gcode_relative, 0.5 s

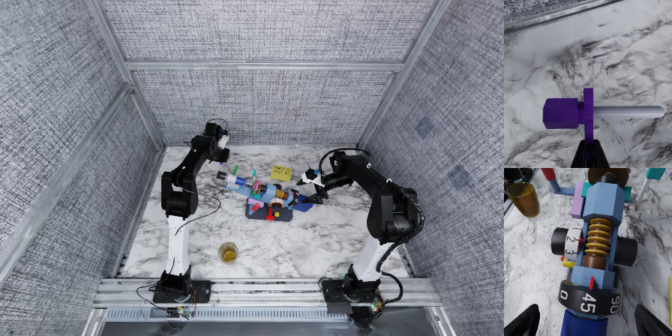R 326 -148 162, -6 84 -54, 100 9 3, 80. L 554 194 115, 47 -19 -86, -31 -95 4, 7. Camera -132 55 878, 63 0 -78, 0 -100 0

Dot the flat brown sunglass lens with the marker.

T1 G91 G1 X-5.4 Y13.5 Z13.5 A2.4 B-15.1 C2.8 S72.8
T2 G91 G1 X-61.6 Y-47.2 Z75.6 A-17.0 B10.2 C11.2 S0.0
